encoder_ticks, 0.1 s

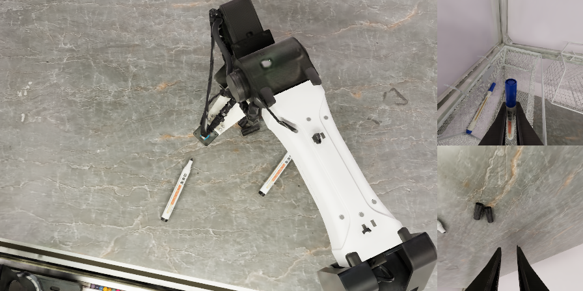R joints 36 139 130 -70 4 -114, 425 -7 88, 20 6 -98, 50 85 16, 24. L joints 20 119 138 -42 3 -1, 553 499 395, 87 26 -41, 30 -95 3, 13. Camera 233 9 748, 13 2 -99, 20 -98 1
2456,3627,3528,1253,2093,748,24,2276,3406,3623,1566,2085,2035,13

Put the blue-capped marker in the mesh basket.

2458,3651,3520,1224,2059,740,24,2288,3404,3637,1593,2048,2039,0
